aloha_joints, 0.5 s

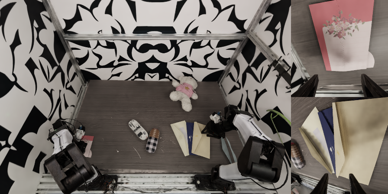R joints -16 83 54 -62 -25 1, 241 -299 100, 11 42 -90, -28 -86 -43, 31. L joints 41 76 42 -50 -4 51, 157 450 52, 2 9 -100, -18 -98 -10, 69. Camera -123 66 904, 62 -1 -78, 0 -100 1
[0.719, 1.320, 0.726, -0.870, -0.069, 0.893, 0.79, -0.279, 1.455, 0.948, -1.089, -0.444, 0.017, 0.36]

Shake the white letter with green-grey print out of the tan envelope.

[0.719, 1.320, 0.726, -0.870, -0.069, 0.893, 0.80, -0.347, 1.575, 0.785, -0.830, -0.606, -0.052, 0.37]
